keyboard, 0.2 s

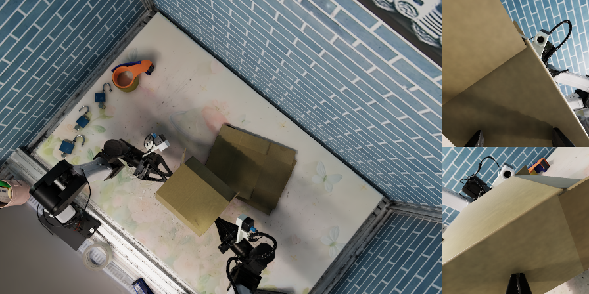R -8 1196 -148, -67 16 72, 61 68 41, 0. L -181 1208 -3, 86 0 -52, -18 -94 -29, 59. Camera 1355, 0 100 8, 100 0 0

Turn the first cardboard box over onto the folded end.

R> a2 f4 s2 i10 q2 l10 L> a2 f8 s2 i12 e3 l8
